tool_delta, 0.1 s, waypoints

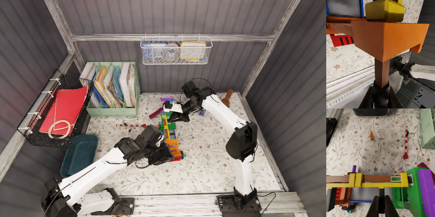R 44 687 474, -69 71 -12, -13 5 99, 7. L 31 694 268, 67 74 7, 73 -68 10, 16. Camera 894, 0 78 63, 100 0 0

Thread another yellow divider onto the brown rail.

R501499499497502498493 L494500501500498501484
